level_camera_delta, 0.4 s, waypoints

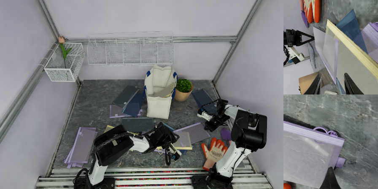R 430 885 427, -22 97 3, 78 16 60, 0. L 207 846 343, 77 55 32, -51 84 -20, 39. Camera 900, 0 78 63, 100 0 0

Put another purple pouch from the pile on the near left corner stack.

R498512496499500499500 L506506502501501499501
